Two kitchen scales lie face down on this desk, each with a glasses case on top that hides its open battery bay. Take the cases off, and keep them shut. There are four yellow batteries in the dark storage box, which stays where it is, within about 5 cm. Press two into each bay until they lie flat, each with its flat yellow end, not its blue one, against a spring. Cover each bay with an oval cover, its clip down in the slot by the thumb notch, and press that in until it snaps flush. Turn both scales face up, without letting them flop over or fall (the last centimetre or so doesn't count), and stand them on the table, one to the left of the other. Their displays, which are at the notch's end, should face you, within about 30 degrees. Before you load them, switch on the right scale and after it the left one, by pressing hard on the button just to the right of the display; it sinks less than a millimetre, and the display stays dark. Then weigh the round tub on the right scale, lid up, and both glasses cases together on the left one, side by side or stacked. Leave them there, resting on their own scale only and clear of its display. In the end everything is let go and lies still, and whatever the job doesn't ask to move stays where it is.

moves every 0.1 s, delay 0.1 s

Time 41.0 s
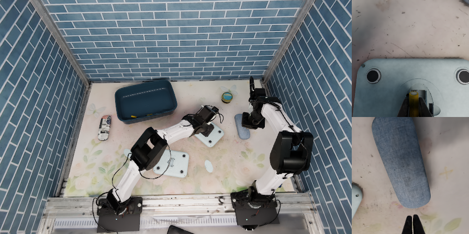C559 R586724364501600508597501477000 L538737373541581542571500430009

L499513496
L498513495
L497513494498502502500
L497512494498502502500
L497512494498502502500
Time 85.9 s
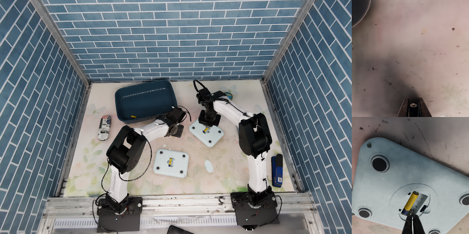C559 R535734372499600499594501465000 L493743371513591539595500468009

hold
hold
L500501500500500500491
L500501500500500500494
L500501500500500500495
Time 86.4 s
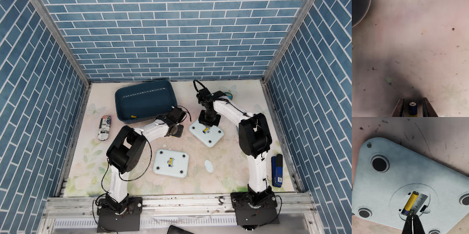C559 R535734372499600499594501465000 L493744371513591539595501468014

hold
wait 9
L499491498
L499481497
L492468498499503502505
L487455500499506502505
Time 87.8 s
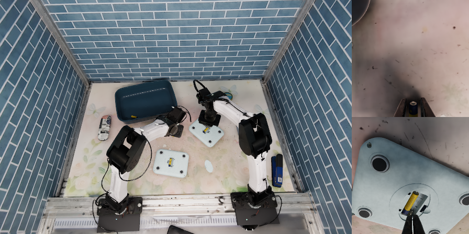C559 R535734372499600499594501465000 L493743370512592538595501468015

L486451501500507502500
L479449503499511503505
L474453504498514505505
L470455503496517506500
L478466498496514505500
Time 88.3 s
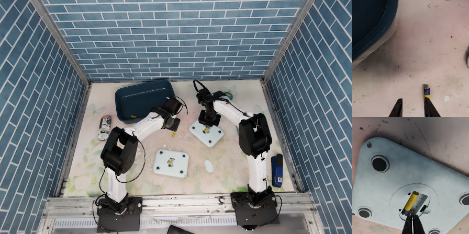C559 R535734372499600499594501465000 L486729375510592537592505460022

L479464496496516505500
L478462496495518505500
L474455499495519505500
L478465499496515504500
L476471495495516505506
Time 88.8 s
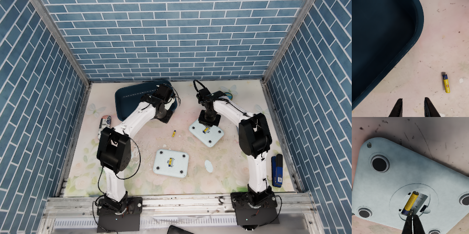C559 R535734372499600499594501465000 L477715380510593534585510448022

L475476492492518507506
L474471495492519507500
R486496497502499499514 L469476500492520506500
R472492495504499498513 L466486497490521507500
R466489494505499497509 L469494493489521506500
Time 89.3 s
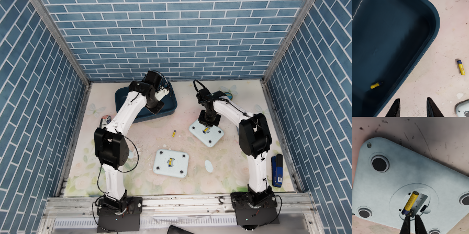C559 R534734372499600500594501466013 L466704383509595530574514434027

R459487493506499497509 L470502494489523505500
R462489492505501495509 L470506495490524504500
R469492493504503495505 L473508496491523502500
R469494493504503495500 L473515499492523501500
R469495492504503495500 L474521500492523499500
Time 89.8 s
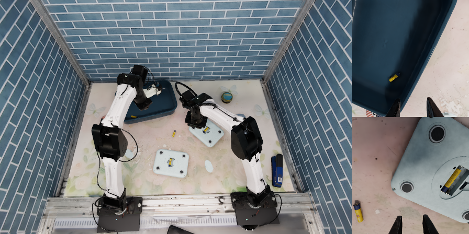C559 R515729368500600508595502470021 L452706386507598520557512419027

R469495493505502495500 L475524502493523498500
R468497492505502495500 L474527504494523498500
R468498492506502495500 L475526505495523497500
R468499493506503496500 L476525506495524497500
R470502493506503496500 L477526508496523496500
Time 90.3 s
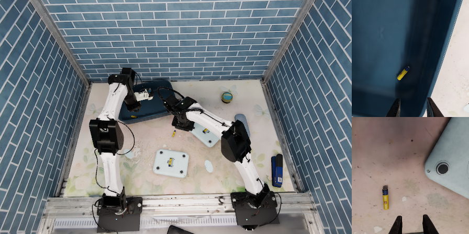C559 R499727365502599515596502471021 L439718390509599510538506408027

R475504494506503496500 L480525505496522496500
R480505496505503496500 L484523501495519496500
R486504498504502496500 L489516500496517496500
R493507501503502497500 L497513498497513495500
R499510501502502497500 L502512494497510495500
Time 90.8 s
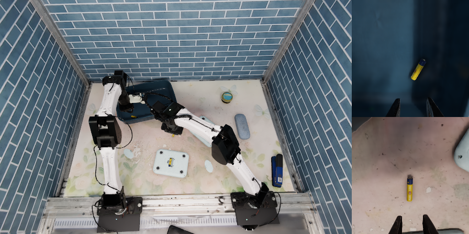C559 R489729363503598520596503471021 L430728394510599506520504402027

R502512502502502497500 L504512492497507495500
R502513502502502497500 L505514492496505495500
R502516501501501497500 L504512493496504495500
R501516501501501497500 L504511493497503495500
R501516501 L503513493496503495500
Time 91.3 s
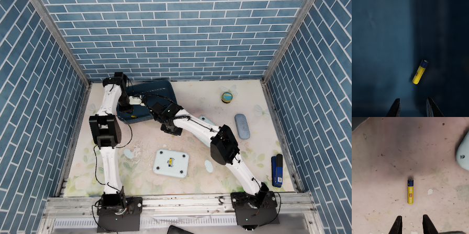C559 R489731363505598521595502470021 L430731395511599506516504401027

R501515501 L503514492496503496500
R501513500 L503509492497503496500
R501511500 L504507491496502496500
R501509500 L504505491496502496500
R502508500 L504502492497502496500
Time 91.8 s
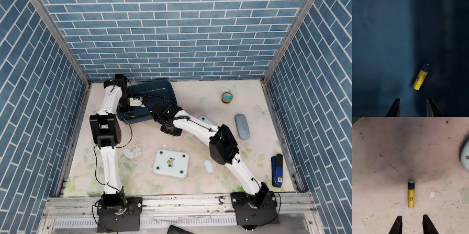C559 R489733364504598521595502470021 L430734394511599505515504401027

R502508499 L504502492497502496500
R502508499 L504502491496502496500
R502507499 L503501491496502496500
R501505500 L502501492497501497500
L501501494498501498500
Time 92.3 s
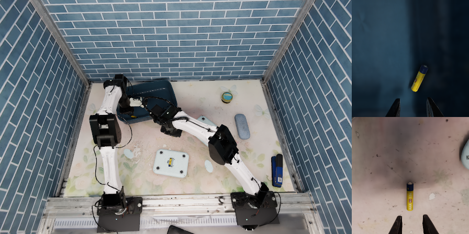C559 R490735363507598521595500469021 L430734393514599504514502401027

L501501496
L501498498
L500497500
L500497500
L500497500
L500497501
L500498501
L500497501
L500497501
L500498501
L500497501
R500505501 L500498501500507498496
R499510503 L500499501500516497495
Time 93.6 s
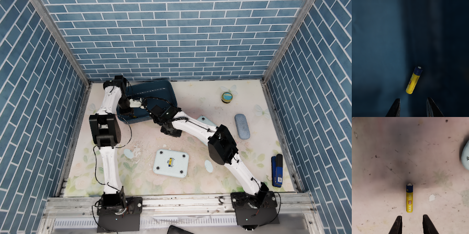C559 R490735364507597522595500469021 L430735392515599502512500401027

R499516504500501500500 L500500502500522495493
R499519505 L500507501498526494495
R500518504 L501517496496524494500
R500514503 L502521493495522495500
R499510503 L503524492495515496500
